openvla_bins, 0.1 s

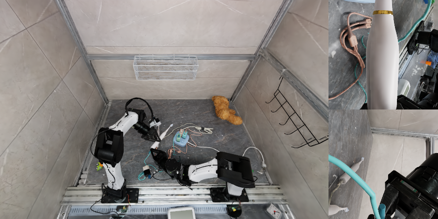R -67 240 766, -69 -45 57, -12 -70 -70, 11. L -40 189 813, 74 64 23, 52 -31 -80, 24. Camera 886, 1 -65 -76

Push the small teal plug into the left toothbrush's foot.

128 129 129 128 128 128 65 128 128 128 128 128 128 0
